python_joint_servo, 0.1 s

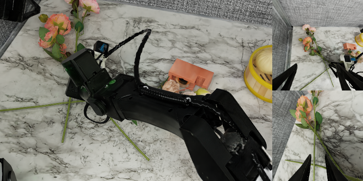R joints 61 146 117 -12 13 51, 340 264 57, 55 54 -64, 25 -84 -49, 34. L joints 27 86 80 -48 30 23, 374 401 256, 68 -22 -70, -16 -98 15, 93. Camera -116 -6 711, 58 15 -80, 26 -97 0
right.servo_j([1.072, 2.542, 2.046, -0.214, 0.234, 0.893])
right.gripper.move(0.034)
left.servo_j([0.470, 1.496, 1.393, -0.840, 0.531, 0.396])
left.gripper.move(0.093)

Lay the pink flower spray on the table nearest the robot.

right.servo_j([1.088, 2.586, 2.115, -0.226, 0.295, 0.927])
